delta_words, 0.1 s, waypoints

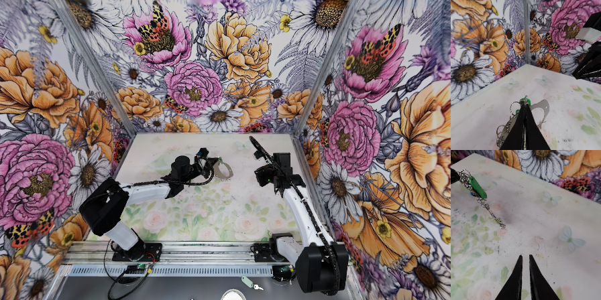R 147 687 448, -38 69 62, 85 0 53, 11. L -49 664 501, 78 14 62, 62 4 -79, 2. Camera 875, 0 76 65, 100 0 0

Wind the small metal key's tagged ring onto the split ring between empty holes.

R left 4 up 1 near 1 tipaway 1 ccw 2 close 1 L right 6 down 17 away 26 tipnear 5 ccw 1 tipleft 2 close 2
